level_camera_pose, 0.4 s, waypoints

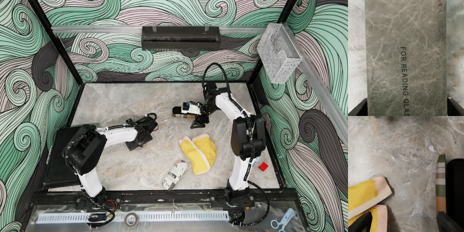R 99 813 527, -55 83 1, 2 0 100, 79. L -189 915 458, -22 92 34, 84 0 54, 86. Camera 933, 0 83 56, 100 -1 0
R525703382445583501502500600079 L453729364478592534584500554086

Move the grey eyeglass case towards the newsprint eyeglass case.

R525703382445583501502501600080 L453729364478592534584500554044
